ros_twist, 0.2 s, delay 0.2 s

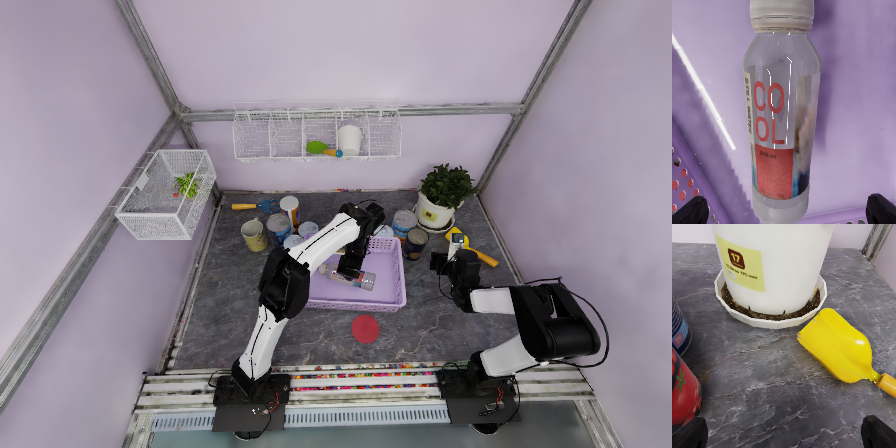R 383 -317 72, 89 -16 -43, -13 -99 9, 89. L 324 17 107, 3 1 -100, 95 -32 2, 89. Camera -120 78 876, 62 -1 -78, -2 -100 0

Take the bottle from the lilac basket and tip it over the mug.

right_twist: {linear: {x: 0.000, y: 0.000, z: 0.000}, angular: {x: 0.00, y: 0.00, z: 0.00}}
right_gripper: {position: 0.089}
left_twist: {linear: {x: 0.001, y: -0.005, z: -0.094}, angular: {x: 0.00, y: 0.04, z: -0.02}}
left_gripper: {position: 0.089}
